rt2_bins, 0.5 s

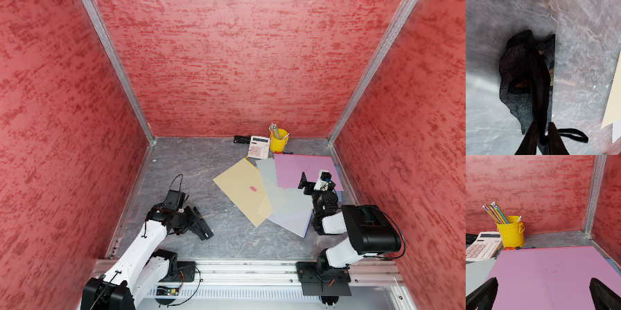R 367 -323 148, 99 -11 -4, -11 -99 -3, 91. L 179 225 71, 29 -31 -91, 55 -72 42, 9. Camera -127 60 897, 64 0 -77, 0 -100 1

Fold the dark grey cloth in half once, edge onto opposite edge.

0 128 128 128 128 128 128 0 124 139 114 79 99 121 255
